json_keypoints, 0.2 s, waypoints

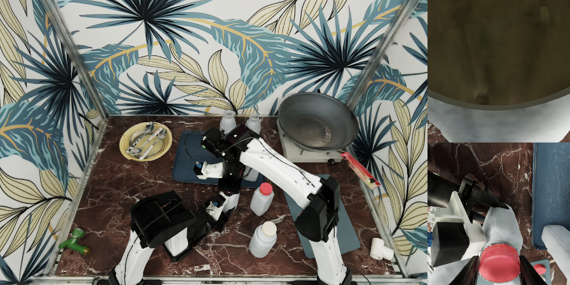R 278 -5 165, 0 1 -100, 98 -19 0, 44. L 274 -4 41, 72 -66 -22, -68 -73 -1, 48. Camera -97 51 884, 61 -1 -79, 0 -100 1
{"right": {"points": [277.9, -6.8, 285.4, 246.1, 0.9, 165.6, 309.2, -11.6, 165.3]}, "left": {"points": [187.3, 74.9, 67.2, 250.6, -29.1, 40.5, 296.4, 20.6, 41.2]}}

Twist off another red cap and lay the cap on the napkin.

{"right": {"points": [274.7, -9.3, 295.0, 266.3, -8.6, 174.9, 286.1, -6.0, 175.2]}, "left": {"points": [187.4, 75.1, 67.0, 265.4, -13.0, 40.6, 281.8, 4.8, 40.8]}}
